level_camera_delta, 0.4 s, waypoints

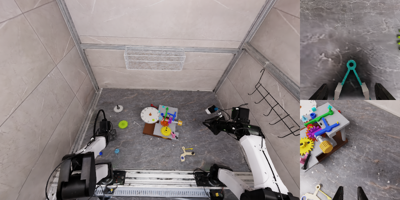R 352 626 373, -44 67 59, 80 -1 60, 20. L -265 824 371, -16 87 47, 95 0 32, 64. Camera 849, 2 76 65, 100 -3 0

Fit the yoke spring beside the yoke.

R500500500500500500499 L499499500500499500497
